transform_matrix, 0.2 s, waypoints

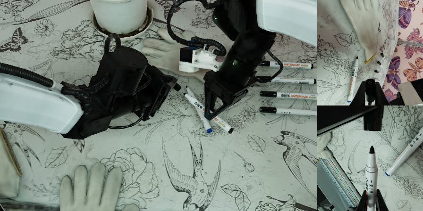R 248 -84 82, -39 32 -86, 66 -56 -50, 12. L 312 3 81, 63 -57 -52, 39 -34 85, 13. Camera -108 -5 703, 51 4 -86, 7 -100 0
right matrix: 0.644 0.660 -0.387 0.248 0.765 -0.557 0.323 -0.084 -0.003 -0.504 -0.864 0.082; gripper: 0.012
left matrix: 0.667 0.394 0.633 0.312 0.745 -0.338 -0.575 0.003 -0.013 0.855 -0.519 0.081; gripper: 0.013

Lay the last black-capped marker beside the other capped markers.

right matrix: 0.645 0.661 -0.383 0.250 0.764 -0.559 0.322 -0.083 -0.001 -0.501 -0.866 0.081; gripper: 0.000
left matrix: 0.667 0.395 0.632 0.312 0.745 -0.339 -0.575 0.003 -0.012 0.854 -0.520 0.081; gripper: 0.000
